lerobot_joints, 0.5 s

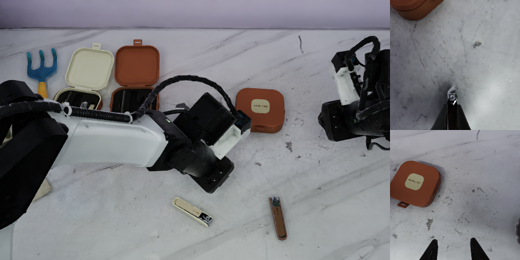R joints 4 82 47 -16 -7 -9, 368 -259 108, 61 16 -78, 25 -97 0, 38. L joints -49 113 68 -17 -1 -1, 296 -36 29, 32 -35 -88, -74 -67 0, 11. Camera -119 -3 724, 59 1 -80, 1 -100 -1
{"right_j1.pos": 3.6, "right_j2.pos": 81.9, "right_j3.pos": 46.9, "right_j4.pos": -15.8, "right_j5.pos": -7.0, "right_j6.pos": -8.5, "right_grip.pos": 40, "left_j1.pos": -48.8, "left_j2.pos": 112.8, "left_j3.pos": 67.5, "left_j4.pos": -16.8, "left_j5.pos": -1.2, "left_j6.pos": -1.1, "left_grip.pos": 11}

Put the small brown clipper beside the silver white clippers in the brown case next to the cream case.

{"right_j1.pos": 3.6, "right_j2.pos": 81.9, "right_j3.pos": 46.9, "right_j4.pos": -15.8, "right_j5.pos": -7.0, "right_j6.pos": -8.5, "right_grip.pos": 41, "left_j1.pos": -31.0, "left_j2.pos": 110.9, "left_j3.pos": 76.3, "left_j4.pos": -26.1, "left_j5.pos": -1.3, "left_j6.pos": -14.3, "left_grip.pos": 0}
